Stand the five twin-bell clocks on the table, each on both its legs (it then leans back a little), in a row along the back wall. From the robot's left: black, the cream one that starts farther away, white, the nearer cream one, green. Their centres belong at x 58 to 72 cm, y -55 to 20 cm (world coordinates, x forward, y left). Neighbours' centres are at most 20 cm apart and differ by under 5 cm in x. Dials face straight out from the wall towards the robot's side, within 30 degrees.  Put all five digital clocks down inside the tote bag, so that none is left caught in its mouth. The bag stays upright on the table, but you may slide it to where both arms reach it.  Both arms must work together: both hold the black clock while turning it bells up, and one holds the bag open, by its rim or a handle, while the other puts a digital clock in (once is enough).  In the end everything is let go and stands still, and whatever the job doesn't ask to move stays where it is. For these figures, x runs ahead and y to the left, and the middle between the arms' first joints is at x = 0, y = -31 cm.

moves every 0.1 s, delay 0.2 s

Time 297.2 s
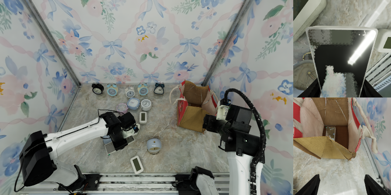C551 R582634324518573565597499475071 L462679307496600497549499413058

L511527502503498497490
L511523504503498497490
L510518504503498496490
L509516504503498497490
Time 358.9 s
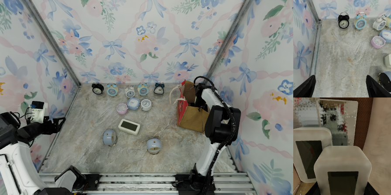C551 R587683359514599495596485476052 L386637327506561579600500493081

R512517502
R513520501
R513520501
R513522502
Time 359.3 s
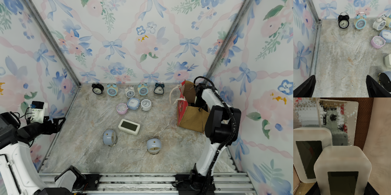C551 R587683359514599495596485477052 L386637327506561579600500493081

R513524502
R513524502
R513524502499501497490
R513524502499501497490
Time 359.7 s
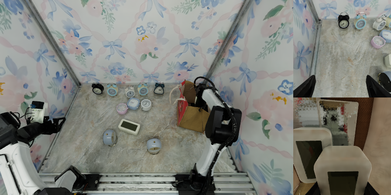C551 R587684359514599496596486477052 L386637327506561579600500493081

R513524502499501497490
R513524502499501497516
R513523502498501497516
R513523501498501498514
